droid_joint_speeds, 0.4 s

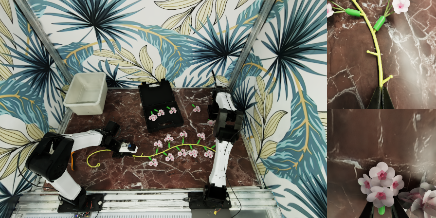R joints -12 138 117 -67 2 77, 464 -409 13, 1 -5 -100, -100 -1 -1, 25. L joints -23 99 47 -28 38 77, 230 96 14, -13 -62 -77, -97 22 -2, 4. Camera -99 -74 880, 60 -2 -80, -2 -100 1

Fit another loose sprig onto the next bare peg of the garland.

[0.01, 0.11, 0.38, -0.30, 0.01, 0.01, 0.98, 0.00, 0.00, 0.00, 0.01, 0.00, 0.00, 1.00]
